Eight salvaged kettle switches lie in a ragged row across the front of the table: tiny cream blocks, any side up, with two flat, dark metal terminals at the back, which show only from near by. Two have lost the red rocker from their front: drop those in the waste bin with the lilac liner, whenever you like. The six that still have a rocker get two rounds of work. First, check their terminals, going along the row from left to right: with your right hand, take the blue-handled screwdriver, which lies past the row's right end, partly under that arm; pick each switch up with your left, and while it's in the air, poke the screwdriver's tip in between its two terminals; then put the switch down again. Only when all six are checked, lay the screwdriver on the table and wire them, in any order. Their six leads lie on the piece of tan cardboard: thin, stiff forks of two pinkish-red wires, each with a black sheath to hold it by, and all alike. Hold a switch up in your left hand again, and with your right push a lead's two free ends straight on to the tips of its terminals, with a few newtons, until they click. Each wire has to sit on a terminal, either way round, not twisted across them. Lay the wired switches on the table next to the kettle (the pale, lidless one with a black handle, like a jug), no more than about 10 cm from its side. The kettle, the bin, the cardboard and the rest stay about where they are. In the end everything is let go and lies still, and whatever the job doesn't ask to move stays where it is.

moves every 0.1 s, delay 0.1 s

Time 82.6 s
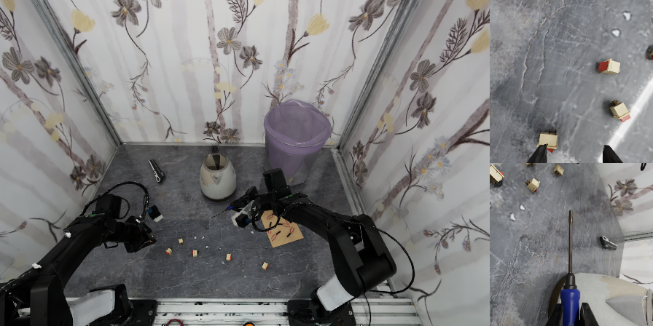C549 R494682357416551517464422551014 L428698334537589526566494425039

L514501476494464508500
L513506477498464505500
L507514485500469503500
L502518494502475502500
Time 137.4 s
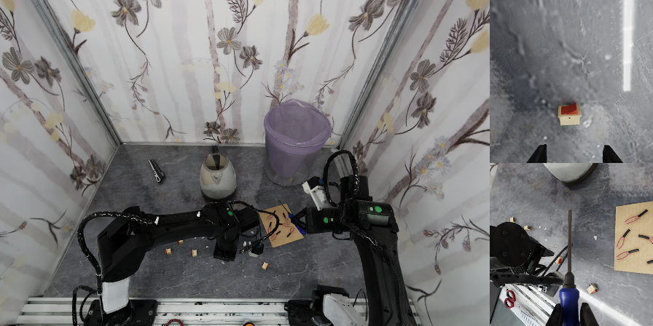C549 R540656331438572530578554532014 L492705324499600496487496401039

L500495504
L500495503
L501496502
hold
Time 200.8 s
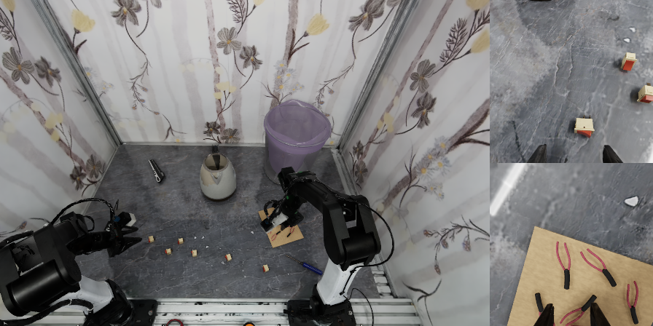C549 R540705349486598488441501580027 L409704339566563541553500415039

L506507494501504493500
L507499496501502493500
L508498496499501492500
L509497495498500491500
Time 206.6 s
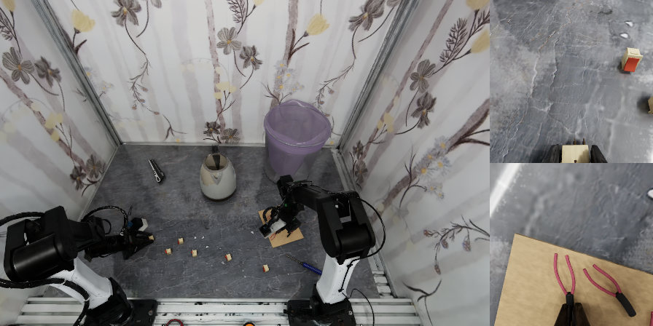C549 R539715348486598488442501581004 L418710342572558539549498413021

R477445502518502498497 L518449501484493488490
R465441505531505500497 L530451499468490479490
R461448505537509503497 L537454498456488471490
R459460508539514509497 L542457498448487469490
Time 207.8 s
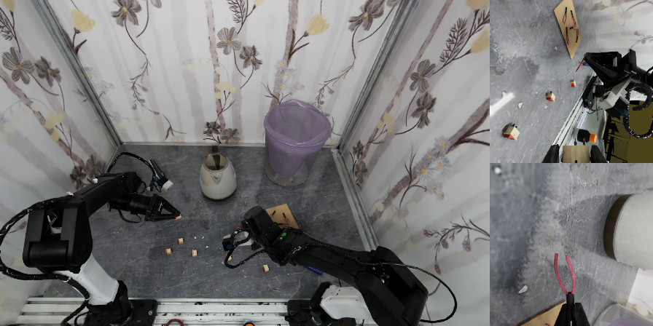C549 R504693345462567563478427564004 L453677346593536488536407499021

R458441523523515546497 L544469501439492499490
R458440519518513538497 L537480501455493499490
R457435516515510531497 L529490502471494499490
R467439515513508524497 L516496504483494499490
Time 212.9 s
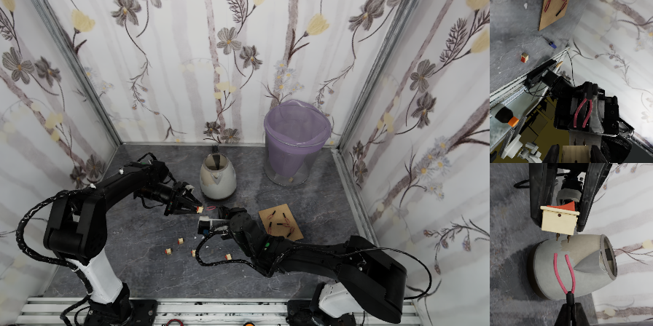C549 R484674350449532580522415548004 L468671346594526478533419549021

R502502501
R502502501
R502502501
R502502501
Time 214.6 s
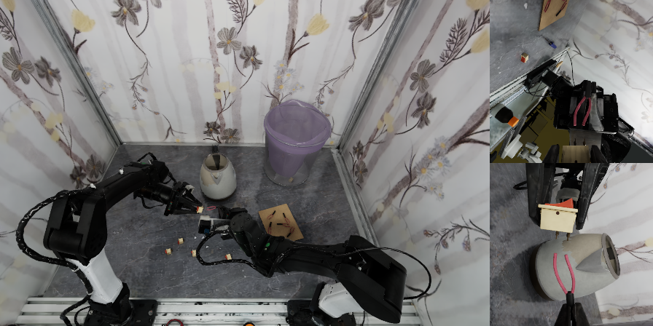C549 R485674350448532579524417550004 L468671346594526478533419549021

R495497497
R494496498
R492496497
R490494497501498500497
R489492497
R488490497501498502497
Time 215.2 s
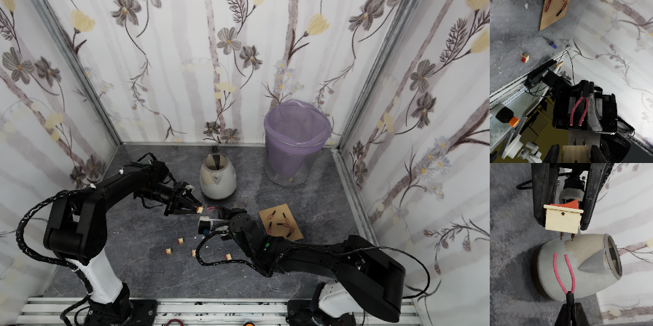C549 R484675350449533579523417550004 L468671346594526478534420549021

R487489497501497502497
R488489497501497502497
R488489497501497502497
R488489497501497502497
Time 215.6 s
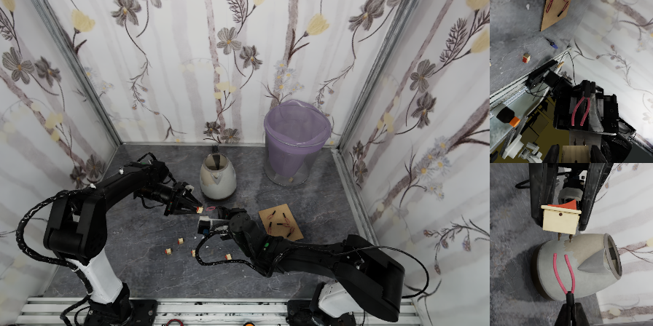C549 R484675350449533579524416550004 L468671346594527478534420549021

R488489497501497502497
R488489497501497502497
R489491496501497501497
R493494497
R497497498
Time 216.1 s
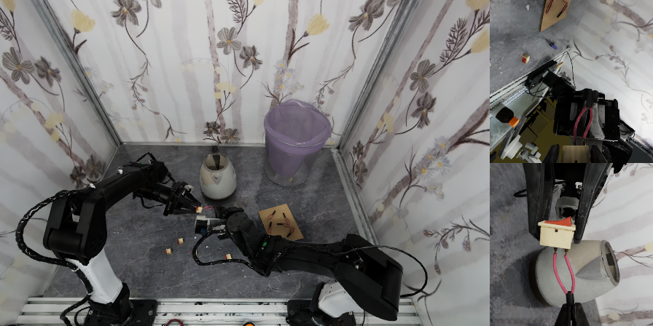C549 R482673350447532579524416550004 L467671346594526479534420549021

R497497498
R498497498
R498497498501499501533
R498497498501499501533
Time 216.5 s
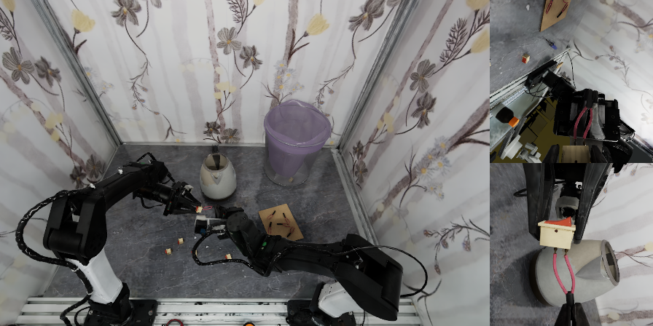C549 R480673349446532578523417550024 L467671346594526479534420549021

R499498500501500500522
R506500505
R507501506500503499500
R506501505
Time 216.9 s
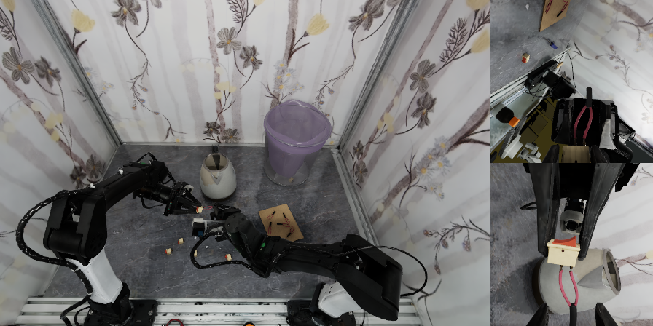C549 R479672348444531577523417550035 L468671346594526478533419549021

R509502501
R513501498
R519501492
R525504488
R532511488496504499500 L500495504503502502490
R536518489492506499500 L499489508505504504490
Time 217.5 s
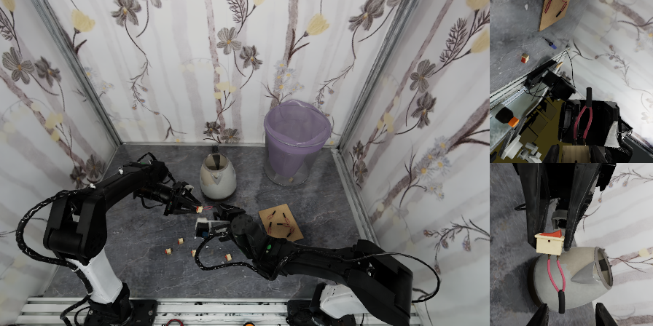C549 R484668346443528578526416549035 L468671346594526478533419549021

R539525491480514503500 L507485516514509511490
R542531493470521507500 L513485520521514518490
R546537495463530511491 L519489519527516524490
R549539496460536513491 L519494520528516527490
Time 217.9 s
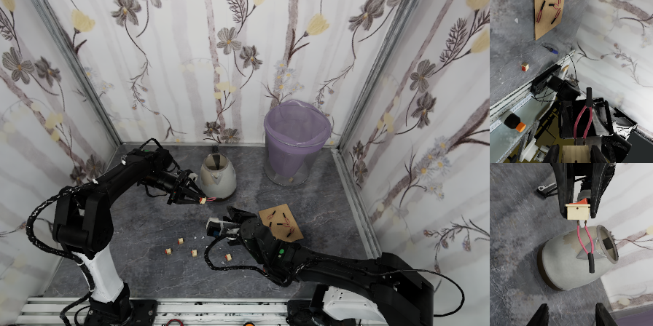C549 R493672343451539578539430560032 L473663354589538474544415528021

R551538497462542514494 L519503524532514529490
R554538497463546515500 L519508531535513530490
R557538496468550514500 L520518535540510531490
R560539495471553513500 L521525540544508530490
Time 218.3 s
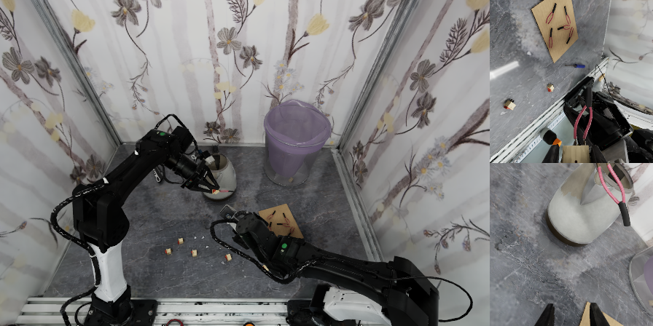C549 R504678343472559576572461557027 L483662360573565478565424492021

R560540493476556512500 L519531543547503527490
R562539493480558511500 L518532551550500523490
R563536492487560510500 L514532553550496519490
R564533492492561508500 L512522552550494514490
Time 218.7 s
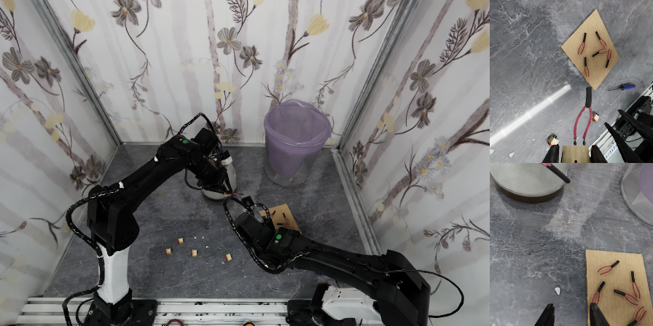C549 R516687343499573568597484518027 L490677366553585497578450464021

R563532491498561506500 L512506553551492508490
R563530492503561504500 L515495554552491504490
R563529491509560502500 L516491554551489501490
R563528491514558500500 L517490553549488499490
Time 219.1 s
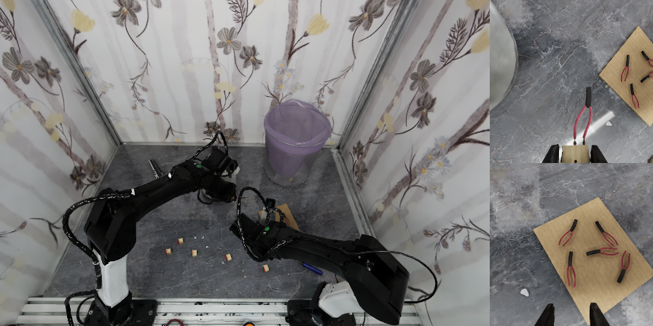C549 R529697343528576558592494462027 L494690371543586526583473451021

R553530491512542497500 L517488551547486497490
R544531492509525495500 L517484551546484494490
R534521491505513493500 L516484549545483492490
R527511492502507492500 L515489547543481492490
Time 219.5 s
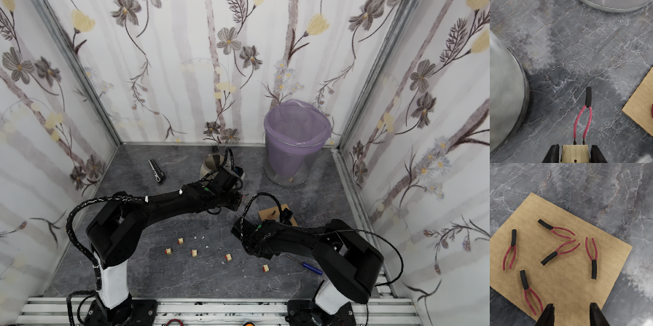C549 R539707342544573552575503434027 L498696377540574555586490450021

R520502494501504491500 L511499541534483493490
R521501493500502490500 L508504537526486493490
R522501492498502489500 L503490531520489493490
R523501491498501488500 L501478526517491493490
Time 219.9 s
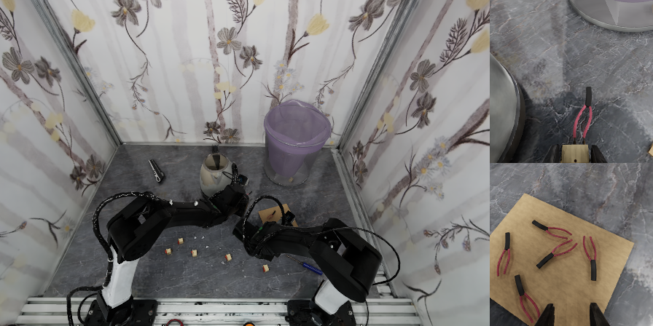C549 R538707343543573554573507432027 L502707382537563569589498454021

R521501491497501489500 L500483521515492494490
R517501491497501491500 L498497519513492495490
R511500494497501493500 L496512517511492496490
R506500496498500496500 L494519515509492497490
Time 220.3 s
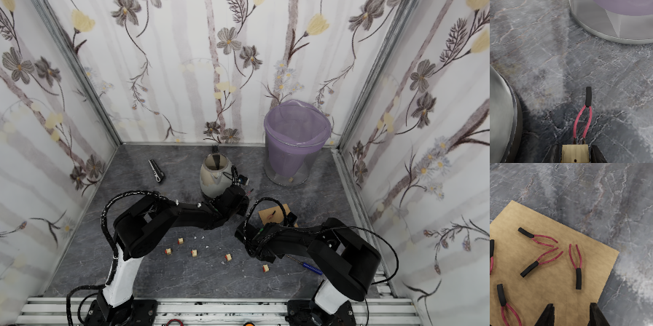C549 R543708342549569553573500431027 L503710384538559572589498455021

R503500498 L496509515510493497490
L498497516511493496490
L495497513509493498490
L493497511507493499490
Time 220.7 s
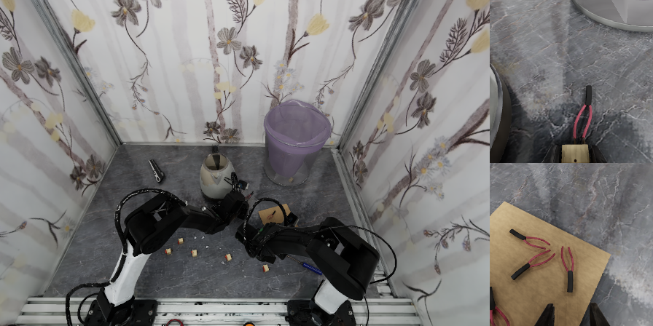C549 R544708341551569552573498431027 L503714385539555574590497456021

L492497510506493500490
L491497509506493500490
L491497509506493500490
L491497509506493500490
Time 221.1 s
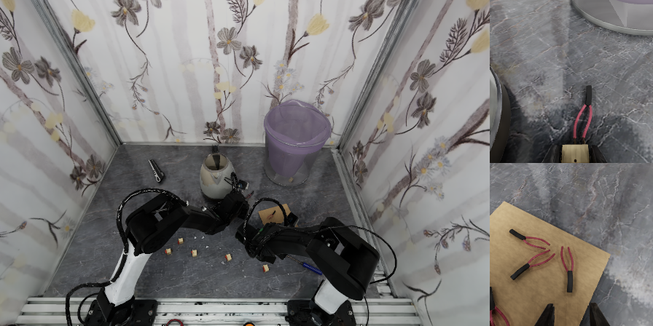C549 R544708341551569552573498431027 L503714386538553575590497456021

L492497508505494501490
L493497507503495501490
L495498505502497501490
L497498503
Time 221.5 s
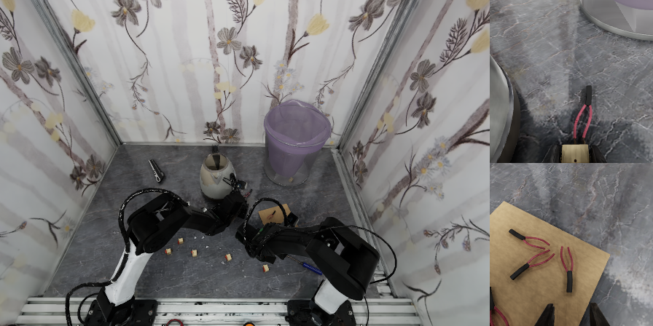C549 R544708341551569552573498431027 L502714387535552578592499460021

L500498501
L501498500
L501498500
L501498500
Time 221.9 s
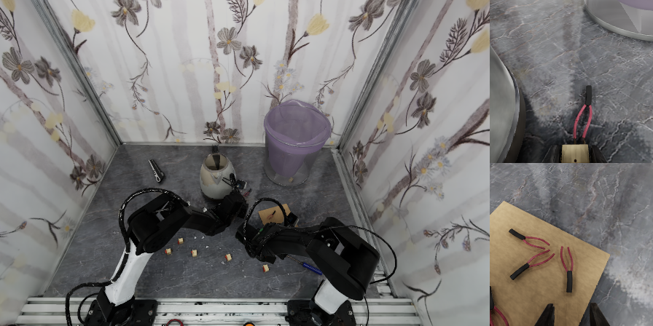C549 R544708341550569552573498432027 L501714387534552579592499460021

L501498500
L502498500
L502498500
L502498500
L501498500
L501498500
L502498500
L502498500
L502498500
L502498500
L501498500
L501498500500500499517
L501498500500500499517
L501498500500500499515
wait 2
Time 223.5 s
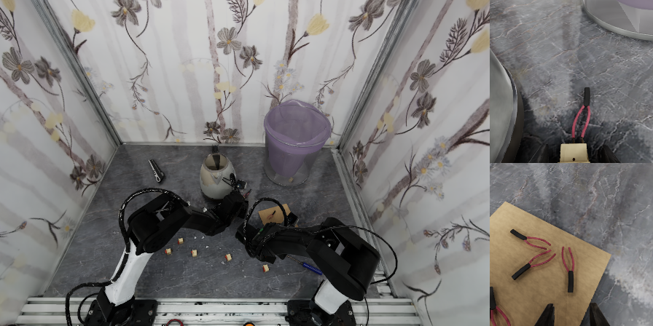C549 R544708341550569552573498432027 L502714387535552578592499460037

hold
L497484493
L493470486
L480462473497510510500
L472456464494521519500
L463467452491532526500
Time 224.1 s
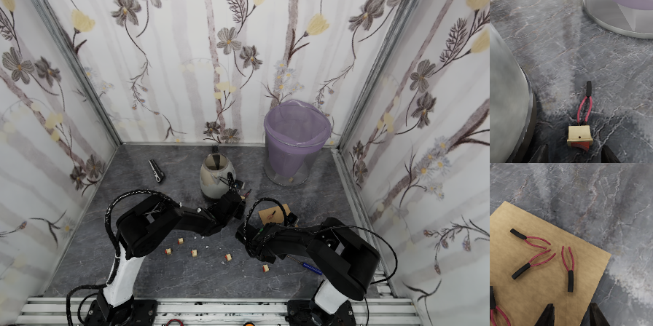C549 R544708341550569552573498432027 L497702379539556573587505450037

L455484444487539530500
L444505440484542531500
L440515436482543530500
L438517435481542523500
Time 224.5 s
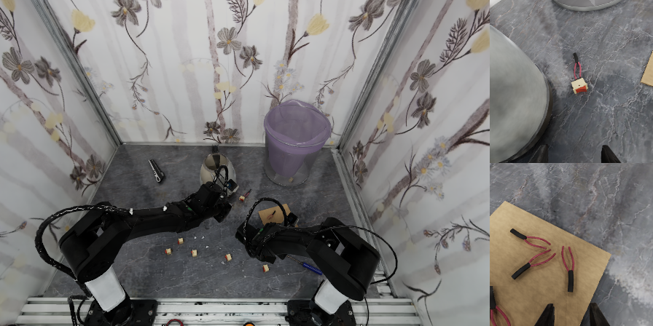C549 R544708341550569552573498432027 L483696368544572554565517426037

L439514435481541517500
L438512436482537509500
L439510436482534503500
L440509435484528495500
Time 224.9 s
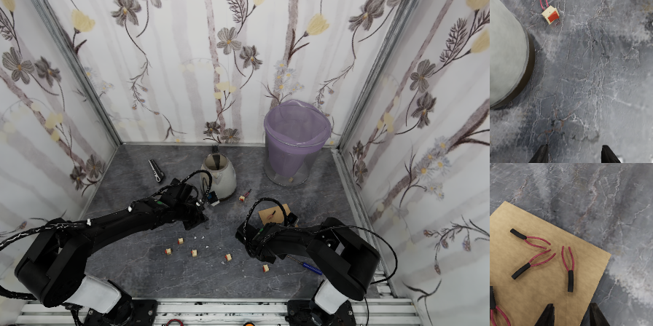C549 R544708341550569552573498432027 L460697353548584526535509407037

L442507435486523489500
L448505437490515483500
L455503440494508479500
L465503447500501477500
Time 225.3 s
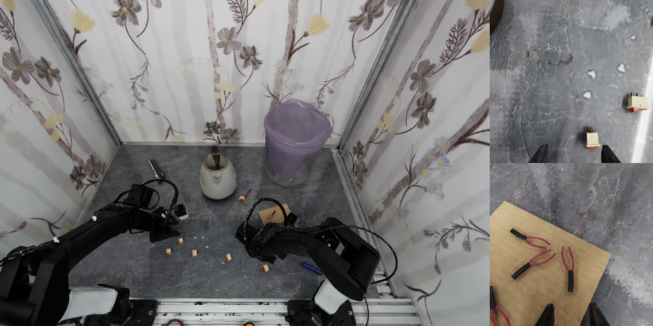C549 R544708341550569552573498432027 L438700339559578519532500405037

L471503453503495476500
L483510462503498481500
L492517471502502486500
L503512480501506490500
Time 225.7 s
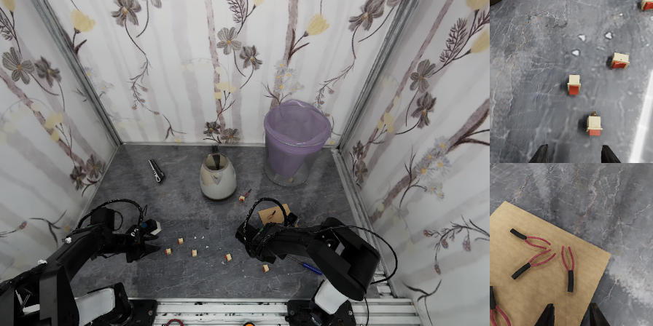C549 R544708341550569552573498432027 L429704330566570527539499408037

L508505486500506491500
L508497492501504493500
L508496493500502493500
L508496493498501493500
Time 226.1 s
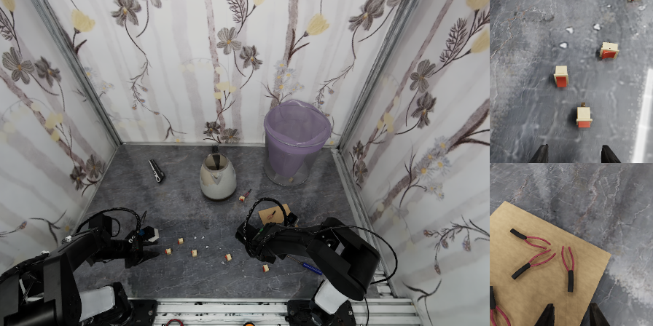C549 R544708341550569552573498432027 L429706329568568526535501406037

L508497492497500493500
L507498492497500494500
L505499493497500495500
L504500495497500497500
